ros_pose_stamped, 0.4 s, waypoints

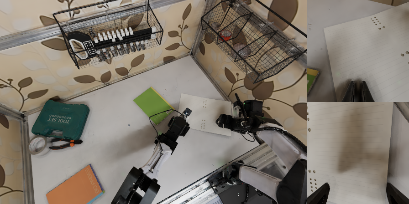R 213 -433 38, 32 -5 -95, -62 -77 -17, 85. L 336 -251 16, 40 -72 -57, -88 -48 0, 12. Camera 170 16 766, 40 -19 -90, -43 -90 1
right_pose: {position: {x: 0.2135, y: -0.4334, z: 0.0379}, orientation: {x: -0.926, y: 0.340, z: -0.163, w: 0.031}}
right_gripper: {position: 0.0852}
left_pose: {position: {x: 0.3359, y: -0.2513, z: 0.0156}, orientation: {x: 0.762, y: -0.451, z: 0.402, w: 0.235}}
left_gripper: {position: 0.0120}

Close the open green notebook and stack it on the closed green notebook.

right_pose: {position: {x: 0.2327, y: -0.4071, z: 0.1102}, orientation: {x: -0.914, y: 0.334, z: -0.191, w: 0.130}}
right_gripper: {position: 0.0718}
left_pose: {position: {x: 0.3262, y: -0.2418, z: -0.0106}, orientation: {x: 0.778, y: -0.461, z: 0.365, w: 0.222}}
left_gripper: {position: 0.0116}
